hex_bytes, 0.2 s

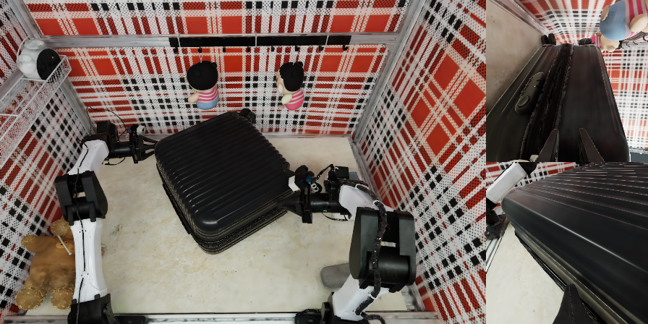R 112 721 430, -94 30 15, 19 10 98, 0. L -318 739 686, 96 14 25, 14 -99 0, 19. Camera 885, 0 77 64, 100 1 0

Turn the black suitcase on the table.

800800800800800800FFF7FC7FF7F880780C7F9CB7
